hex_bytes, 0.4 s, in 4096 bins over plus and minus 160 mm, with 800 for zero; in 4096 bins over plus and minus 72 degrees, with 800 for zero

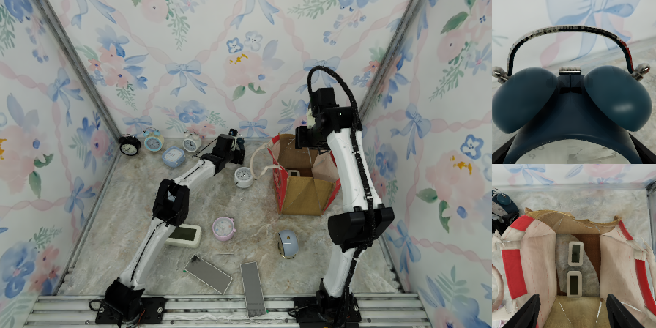R 213 575 554, -1 86 50, 100 2 -1, 65. L -48 849 768, 28 56 78, 94 1 -35, 88. Camera 877, 1 78 63, 100 -1 0

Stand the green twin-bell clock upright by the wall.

7FB7FF8038008008004D671B7F888180180C7FB360
